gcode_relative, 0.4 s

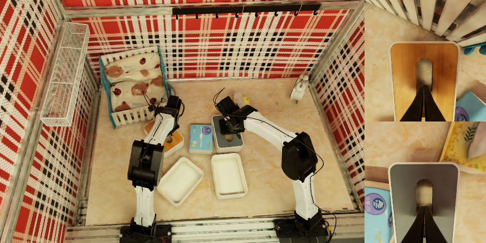R 422 -63 66, 31 1 -95, 7 -100 2, 0. L 422 232 68, 26 20 -94, 57 -82 -2, 0. Camera -144 172 1107, 51 -2 -86, -5 -100 0

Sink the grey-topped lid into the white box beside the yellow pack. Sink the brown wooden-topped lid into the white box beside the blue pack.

T1 G91 G1 X-0.3 Y0.3 Z-2.9
T2 G91 G1 X0.2 Y-0.2 Z-2.6 A-0.1 B-0.2 C0.0 S0.0
